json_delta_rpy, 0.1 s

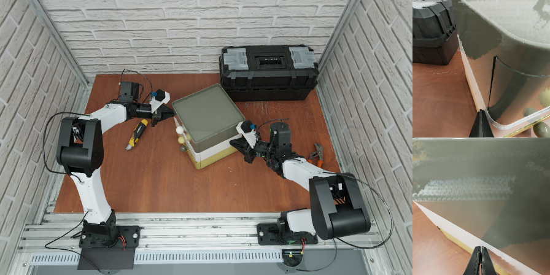R 298 -134 124, 44 82 -36, 86 -51 -11, 0. L 433 93 132, 13 -93 -34, -99 -13 -1, 0. Camera -141 -39 908, 51 1 -86, -1 -100 -2

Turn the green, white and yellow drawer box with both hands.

{"right": {"position": {"x": 12.9, "y": 1.7, "z": -0.1}, "rotation": {"roll": 0.1, "pitch": 0.0, "yaw": -0.7}}, "left": {"position": {"x": -7.8, "y": 5.6, "z": 0.3}, "rotation": {"roll": 0.0, "pitch": -0.2, "yaw": 0.1}}}
